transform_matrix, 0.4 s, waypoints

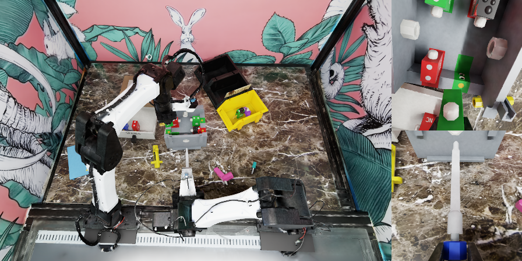R 107 38 72, 76 6 -65, 7 -100 0, 21. L 337 123 140, 1 0 -100, -96 -26 -1, 20. Camera -97 6 875, 47 1 -88, 2 -100 0
right matrix: 0.649 0.073 0.757 0.107 0.046 -0.997 0.057 0.038 0.759 -0.003 -0.651 0.072; gripper: 0.021
left matrix: 0.264 -0.964 0.013 0.337 -0.964 -0.264 -0.004 0.123 0.008 -0.011 -1.000 0.140; gripper: 0.020

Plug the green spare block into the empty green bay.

right matrix: 0.650 0.074 0.756 0.108 0.048 -0.997 0.056 0.038 0.758 -0.001 -0.652 0.073; gripper: 0.000
left matrix: 0.072 -0.997 0.007 0.328 -0.997 -0.072 -0.032 0.073 0.033 -0.005 -0.999 0.123; gripper: 0.000
